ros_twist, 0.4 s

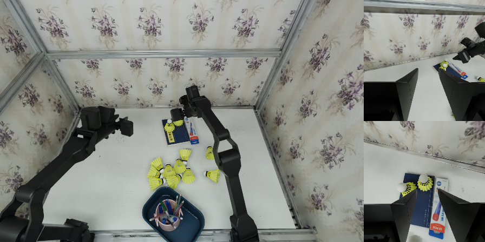R 575 -96 122, 51 32 -80, 37 -92 -13, 42. L 429 181 267, 86 -32 -40, -33 -94 4, 41. Camera -113 -68 889, 64 -2 -77, -1 -100 1

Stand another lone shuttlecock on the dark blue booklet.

right_twist: {linear: {x: -0.042, y: -0.054, z: -0.037}, angular: {x: -0.13, y: 0.28, z: -0.09}}
right_gripper: {position: 0.042}
left_twist: {linear: {x: 0.000, y: 0.000, z: 0.000}, angular: {x: 0.00, y: 0.00, z: 0.00}}
left_gripper: {position: 0.042}
